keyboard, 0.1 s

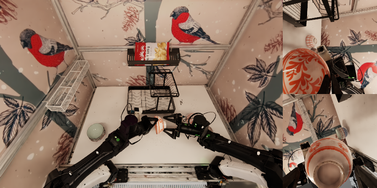R 129 642 329, -95 13 30, 2 94 -35, 88. L 71 591 327, 82 24 53, 26 -97 3, 4. Camera 855, -1 75 66, 100 2 0

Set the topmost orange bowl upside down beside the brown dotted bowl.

R> d1 f1 x42 L> a1 w1 x4
